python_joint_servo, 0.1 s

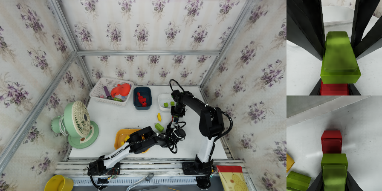R joints 14 114 89 -68 1 31, 344 -207 71, -4 -1 -100, -26 -97 2, 31. L joints -72 142 88 24 -50 -26, 317 -196 22, 91 -26 -32, -26 -96 2, 31. Camera -123 64 889, 64 -1 -77, -1 -100 1
right.servo_j([0.241, 1.992, 1.547, -1.194, 0.013, 0.533])
right.gripper.move(0.031)
left.servo_j([-1.249, 2.487, 1.543, 0.418, -0.872, -0.454])
left.gripper.move(0.031)

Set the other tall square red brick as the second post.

right.servo_j([0.241, 1.976, 1.541, -1.170, 0.022, 0.542])
right.gripper.move(0.000)
left.gripper.move(0.000)
